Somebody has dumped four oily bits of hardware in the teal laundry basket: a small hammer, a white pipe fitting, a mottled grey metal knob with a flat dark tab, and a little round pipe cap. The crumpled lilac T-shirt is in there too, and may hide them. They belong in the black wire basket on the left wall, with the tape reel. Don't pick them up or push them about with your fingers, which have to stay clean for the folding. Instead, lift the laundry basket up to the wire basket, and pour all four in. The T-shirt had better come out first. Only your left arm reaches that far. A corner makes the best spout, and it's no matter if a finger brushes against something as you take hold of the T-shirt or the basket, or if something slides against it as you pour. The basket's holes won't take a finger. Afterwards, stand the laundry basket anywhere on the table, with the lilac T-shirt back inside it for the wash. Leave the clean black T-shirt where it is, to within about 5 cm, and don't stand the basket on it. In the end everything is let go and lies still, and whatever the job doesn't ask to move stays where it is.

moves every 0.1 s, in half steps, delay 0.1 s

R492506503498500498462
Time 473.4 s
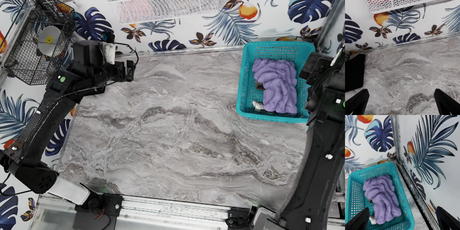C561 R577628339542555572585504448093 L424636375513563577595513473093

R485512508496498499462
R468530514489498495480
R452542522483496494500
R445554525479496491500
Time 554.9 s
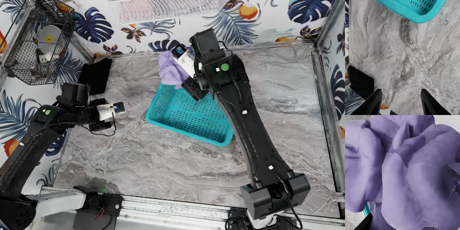C561 R488639347468580551574488566067 L403663341516589543514541410055

R491472511513500506500
R491472511513500506500
R491472511513500506500
R491474509511500505500
R493478505509500505500
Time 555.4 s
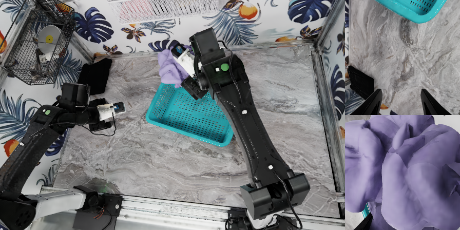C561 R487638348468579553574487565067 L403663341516589543514541410055

R496482500506498503500
R498486500
R500488496
R500490496
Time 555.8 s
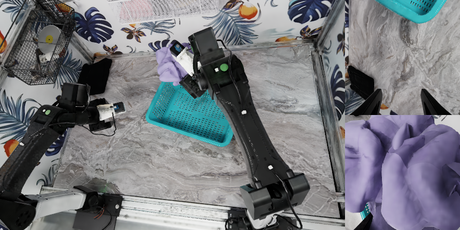C561 R486637349467577554575486565067 L403663341516589543514541410055

R501490496
R500492496
R500494496
hold
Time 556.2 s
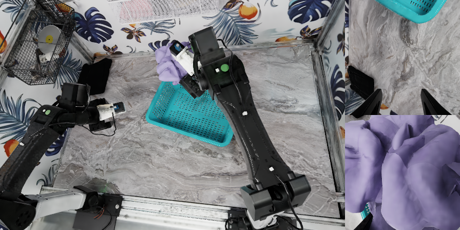C561 R486636349466576555574486565067 L403663341516589543514541410055

hold
hold
R502504500
R502504500
R502504500
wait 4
R502514498498498498500
R502524498496496499500
R503552496492488497500
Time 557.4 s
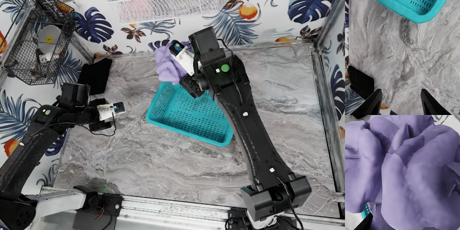C561 R486635349466576555574486566067 L403663341516589543514541410055

R505578493488482498500
R509596495486478498500
R508598497488474498500
R504580500492474499500
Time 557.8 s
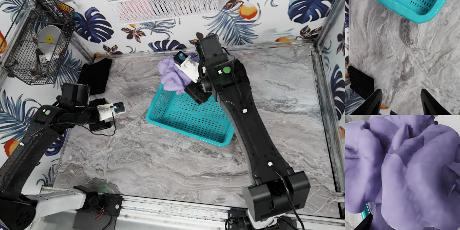C561 R488647347463581546569490572067 L403663341516589543514541410055

R500580500494474499500
R498588500492472499500
R500592500488476500500
R502602498486478498500
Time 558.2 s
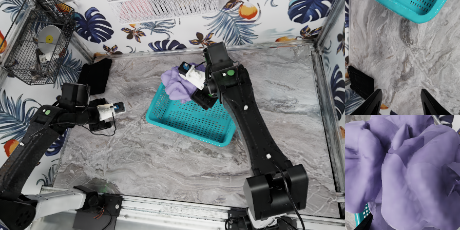C561 R489656346459583539560491580067 L403663341516589543514541410055

R502612498484480498500
R501602496484482498500
R503604494484486498500
R505606493483488496500
